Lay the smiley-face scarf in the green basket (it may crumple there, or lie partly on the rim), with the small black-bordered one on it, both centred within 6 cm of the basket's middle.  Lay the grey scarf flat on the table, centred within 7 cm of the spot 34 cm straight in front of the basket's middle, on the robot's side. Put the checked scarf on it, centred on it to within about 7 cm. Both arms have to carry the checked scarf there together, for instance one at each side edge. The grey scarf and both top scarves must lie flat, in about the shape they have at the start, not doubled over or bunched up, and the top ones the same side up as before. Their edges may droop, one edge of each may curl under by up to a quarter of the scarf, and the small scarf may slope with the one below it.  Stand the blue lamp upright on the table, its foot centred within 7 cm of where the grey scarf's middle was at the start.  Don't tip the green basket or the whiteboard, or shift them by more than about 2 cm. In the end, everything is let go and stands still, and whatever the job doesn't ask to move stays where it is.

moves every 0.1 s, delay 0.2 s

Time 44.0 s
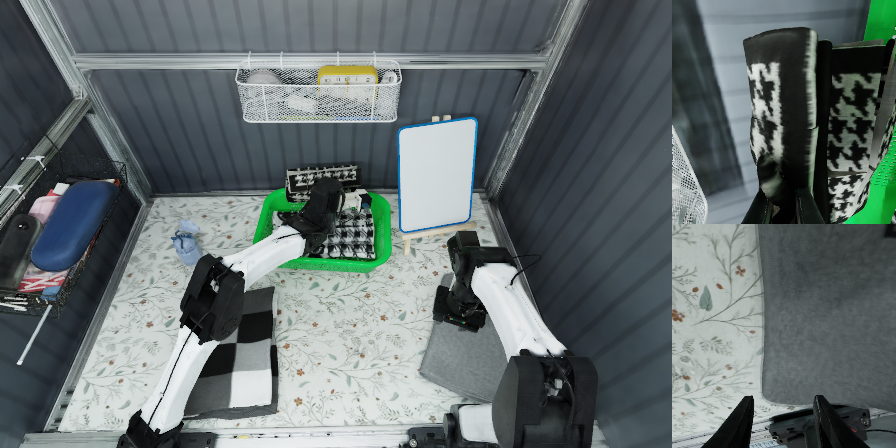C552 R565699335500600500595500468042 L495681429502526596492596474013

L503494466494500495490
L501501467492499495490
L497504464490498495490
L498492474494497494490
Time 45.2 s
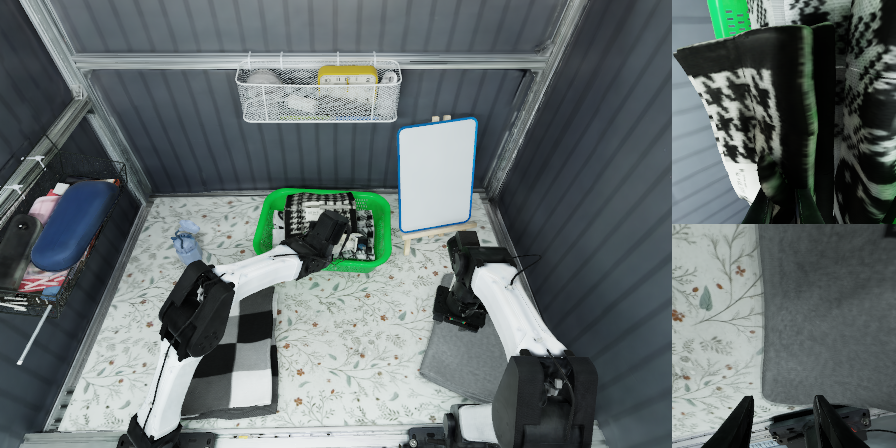C552 R565699335500600500595500468042 L492703402500560580492580440012

L504509479484499496490
L505504486490499496490
L504503490494499498514
L504502493496499498514
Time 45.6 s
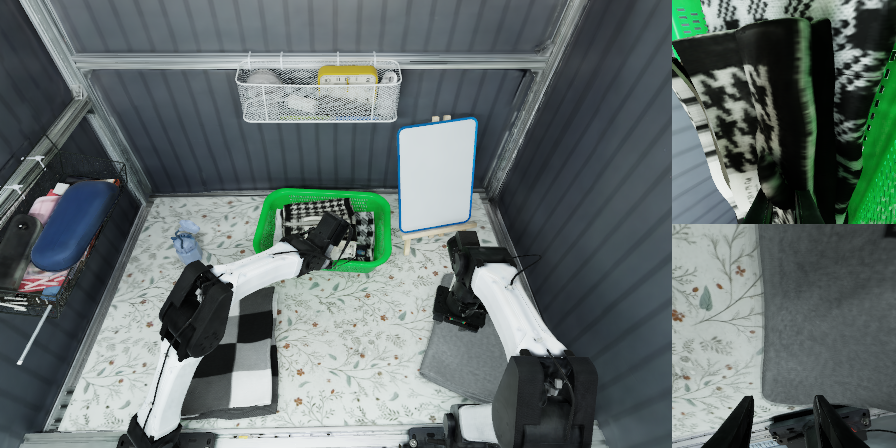C552 R565699335500600500595500468042 L492706397501571571494571429012

L504501494497500499512
L506499496
L505499497
L505499497
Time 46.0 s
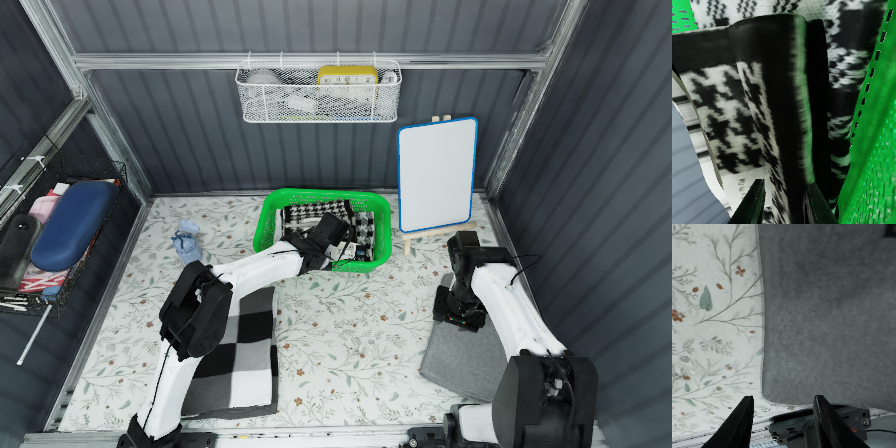C552 R565699335500600500595500468042 L491706396500573569495569427025

L504483496
L502468494
L501453493
L499441493
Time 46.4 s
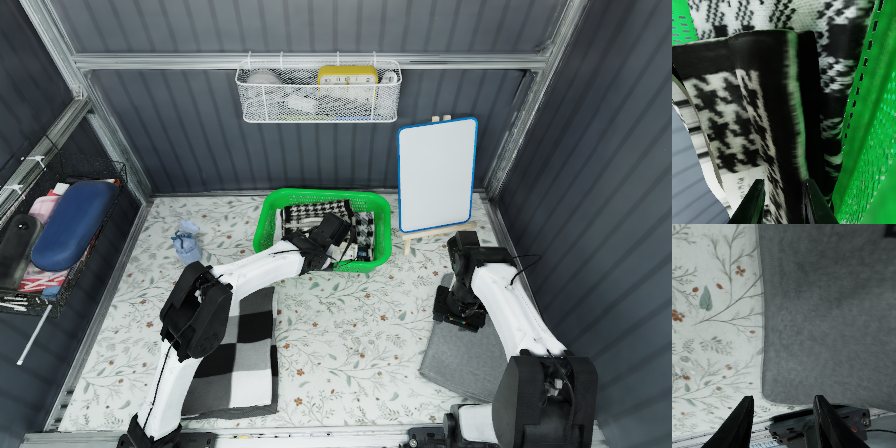C552 R565699335500600500595500468042 L493705394501574567494567426025

L496450496503499498500
L494461498503498498500
L493473499503498498500
L494480501503499499500
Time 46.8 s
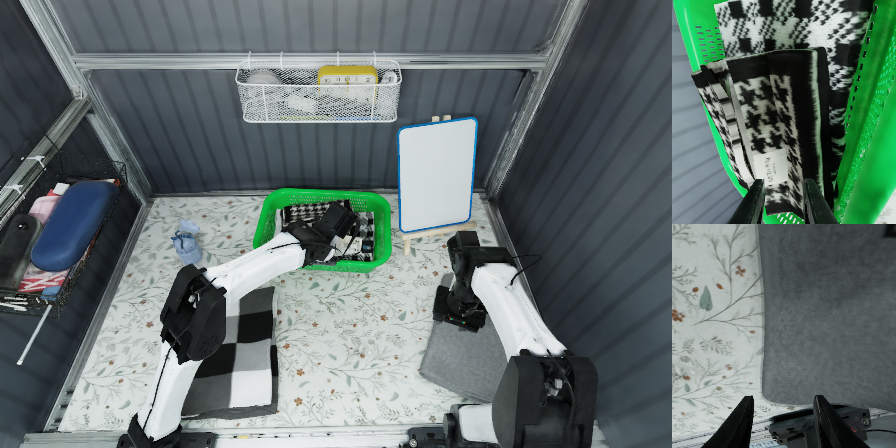C552 R565699335500600500595500468042 L494695392501575566494566425025

L496480502504499498500
L497479504505499498500
L498480504505499497500
L498483503504499498500
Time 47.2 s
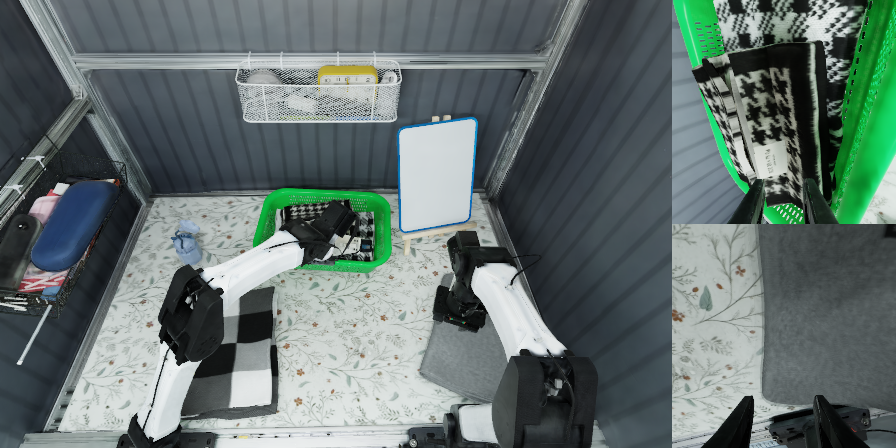C552 R565699335500600500595500468042 L494695391500576565493565424025

L498489503503499498500
L499496504
L499501503
L500503502
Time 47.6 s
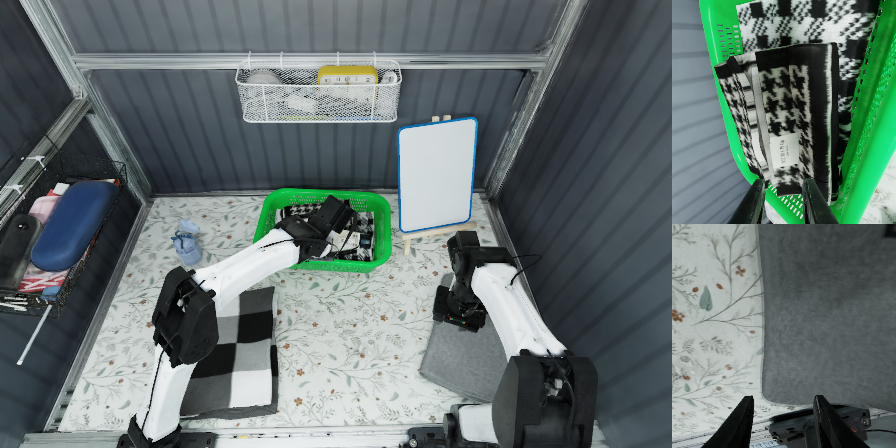C552 R565699335500600500595500468042 L494690392502574567495567426025

L500503501
L499503501
L499504500
L499504500
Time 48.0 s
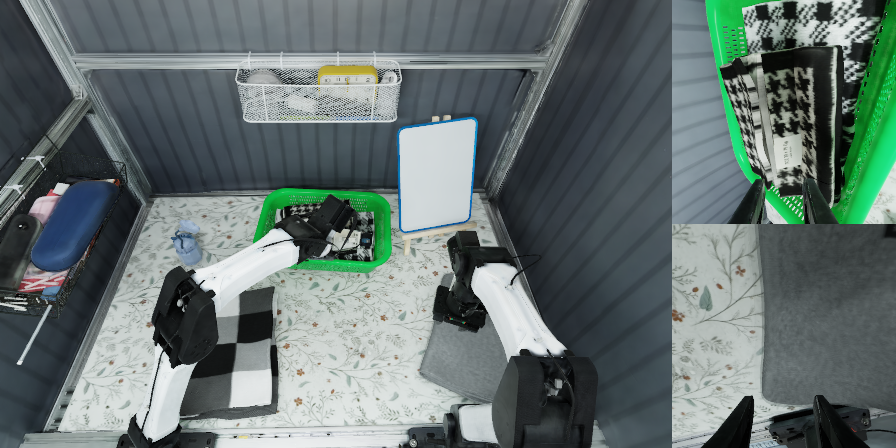C552 R565699335500600500595500468042 L494689392503573568496568427025

L500504500
L499504500
L500505500
L500504500
L500504499
L500504500
L500504499
L500504500
L500504500
L502512505496500501492
L504519510493501501492
L506526514490501501487
L505528514488501501492
L505527511487501501486
